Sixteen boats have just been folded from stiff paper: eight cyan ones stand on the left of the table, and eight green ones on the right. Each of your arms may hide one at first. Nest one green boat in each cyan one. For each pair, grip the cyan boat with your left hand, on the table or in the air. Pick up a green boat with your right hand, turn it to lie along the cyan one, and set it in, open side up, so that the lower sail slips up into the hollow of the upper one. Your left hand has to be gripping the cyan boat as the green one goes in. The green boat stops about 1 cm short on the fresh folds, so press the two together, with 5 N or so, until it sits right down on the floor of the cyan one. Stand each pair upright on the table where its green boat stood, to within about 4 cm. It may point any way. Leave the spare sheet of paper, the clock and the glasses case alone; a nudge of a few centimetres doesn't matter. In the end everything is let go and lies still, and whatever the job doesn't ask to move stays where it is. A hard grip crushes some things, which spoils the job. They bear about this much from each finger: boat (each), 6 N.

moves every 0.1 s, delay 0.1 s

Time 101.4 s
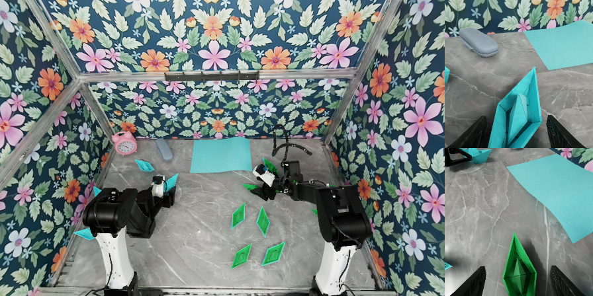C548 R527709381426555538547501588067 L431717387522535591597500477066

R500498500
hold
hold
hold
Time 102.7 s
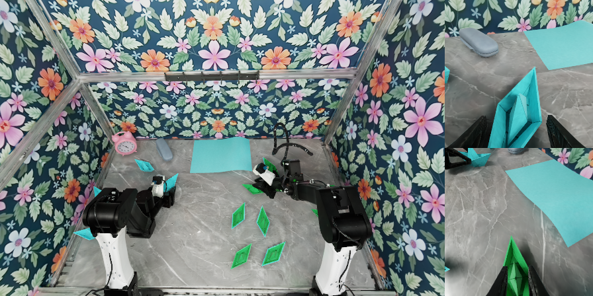C548 R527707382426554540547498588021 L431717387522535591597500477066

R502529496496501500500
R502529496496501500500
R502524496497501500500
R502520496497501500500
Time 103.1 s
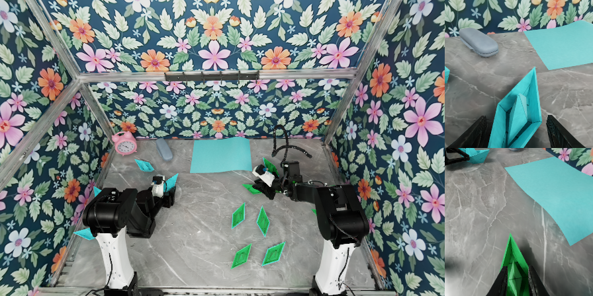C548 R527710382426554540547498588021 L431717387522535591597500477066

R502518496497501500500
R502518496496501500500
R502518496496501500500
R502518495496501500500
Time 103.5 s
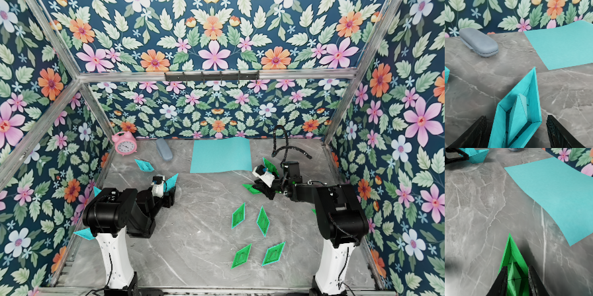C548 R527711382426553541547498588021 L431717387522535591597500477066

R502516495496501500500
R502510497497501500500
R501503501
R501500502
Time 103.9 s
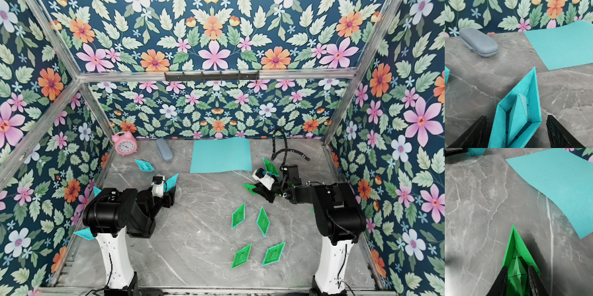C548 R527715381426555539547501588021 L431717387522535591597500477066

hold
hold
hold
R501501500500501499488 L500500500500500500482
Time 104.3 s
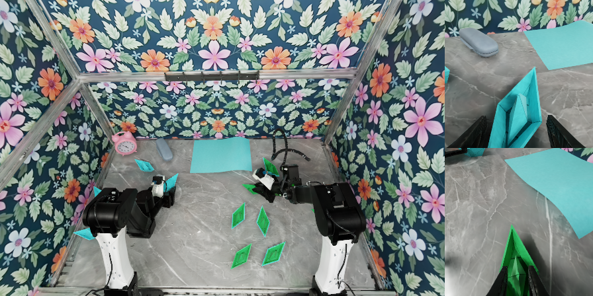C548 R527715381426555539547501588021 L431717387522535591597500477066

R501501500500501499488 L500500500500500500482
R502508497497501498494 L500500500500500500490
R504515493494502497500
R502505497497501498500 L501496500
